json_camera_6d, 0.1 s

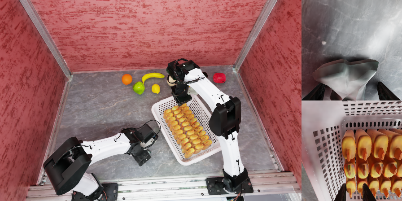R 148 11 906, 2 57 82, 40 75 -52, 19. L -51 268 876, 12 48 87, 62 65 -45, 73. Camera 890, -2 -56 -83
{"right": {"position": [0.148, 0.011, 0.906], "rotation": [0.914, -0.345, 0.212, 0.404, 0.749, -0.525], "gripper": 0.019}, "left": {"position": [-0.051, 0.268, 0.876], "rotation": [0.779, -0.590, 0.213, 0.615, 0.651, -0.445], "gripper": 0.073}}

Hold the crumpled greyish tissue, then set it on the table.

{"right": {"position": [0.148, 0.011, 0.906], "rotation": [0.914, -0.345, 0.212, 0.404, 0.749, -0.525], "gripper": 0.019}, "left": {"position": [-0.045, 0.263, 0.877], "rotation": [0.775, -0.602, 0.192, 0.615, 0.649, -0.447], "gripper": 0.072}}
